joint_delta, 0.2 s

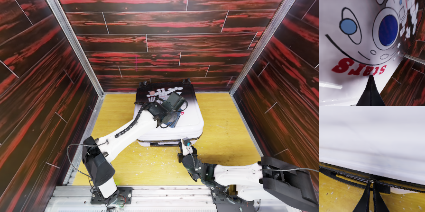R joints 67 82 20 33 46 22, 233 -61 104, 90 27 -34, 29 -96 0, 8. L joints -48 102 100 -50 -7 -101, 332 -29 239, 50 -36 -79, 66 -44 61, 0. Camera -46 58 797, 63 0 -78, 0 -100 -1

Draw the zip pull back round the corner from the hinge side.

R542594591486536521492 L497507499487498498500
